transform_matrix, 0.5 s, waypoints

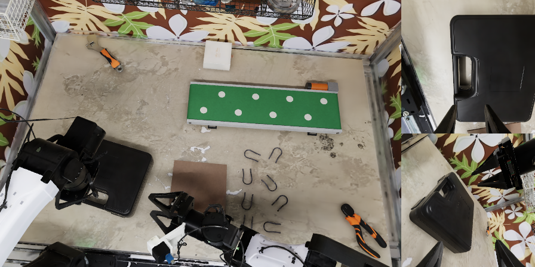R 156 104 140, 32 93 -18, 51 -1 86, 62. L 192 285 154, 4 19 -98, 98 -22 0, 34. Camera 62 -3 875, 37 2 -93, 8 -100 1
right matrix: -0.797 0.514 0.317 0.156 0.364 -0.009 0.931 0.104 0.481 0.858 -0.180 0.140; gripper: 0.062
left matrix: 0.214 0.976 0.039 0.192 0.957 -0.218 0.191 0.285 0.195 -0.004 -0.981 0.154; gripper: 0.034

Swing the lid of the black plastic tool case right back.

right matrix: -0.797 0.513 0.318 0.156 0.366 -0.009 0.931 0.104 0.481 0.858 -0.181 0.139
left matrix: 0.217 0.976 0.014 0.165 0.971 -0.218 0.099 0.296 0.100 -0.008 -0.995 0.076
